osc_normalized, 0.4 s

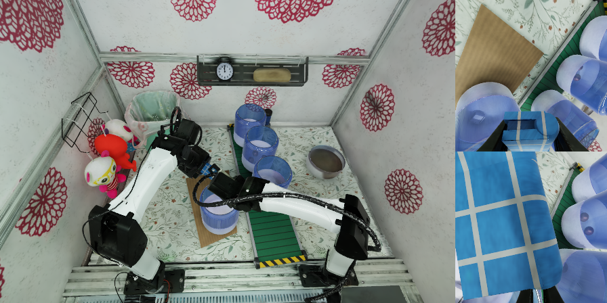R 280 31 186, 67 5 -74, 53 -73 43, 9. L 338 138 228, 31 -34 -89, 66 -60 46, 45. Camera -113 80 888, 62 -4 -78, -4 -100 2

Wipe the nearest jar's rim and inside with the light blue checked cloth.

[0.000, 0.000, 0.000, 0.000, 0.000, 0.000, 1.00, -0.230, 0.284, -0.015, 0.001, 0.023, 0.159, 1.00]
